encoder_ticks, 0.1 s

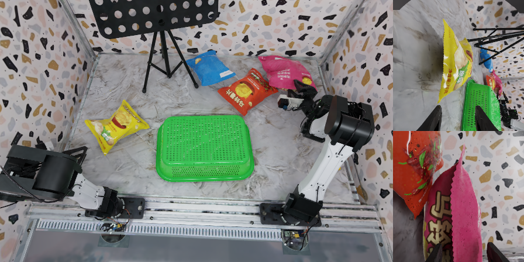R joints -20 126 49 72 -41 -84, 499 -365 93, 93 36 -7, 12 -13 98, 49. L joints 86 88 38 -76 62 61, 159 419 116, 87 -34 -36, 18 -46 87, 42. Camera -138 11 851, 48 2 -88, 4 -100 0
1817,3483,2608,2862,1584,1096,49,3022,3044,2479,1185,2757,2738,42

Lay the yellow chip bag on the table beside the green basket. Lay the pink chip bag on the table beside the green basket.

1824,3488,2621,2835,1602,1097,17,3022,3044,2479,1187,2757,2738,42
